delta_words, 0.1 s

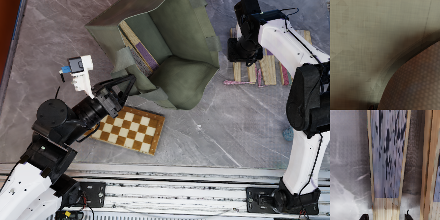R 235 791 438, 1 99 17, 100 0 -3, 34. L -88 566 259, 73 3 69, 45 -77 -45, 18. Camera 817, -1 95 31, 100 1 0

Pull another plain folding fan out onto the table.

R up 1 away 1 ccw 1 open 5 L right 0 tipaway 0 close 18
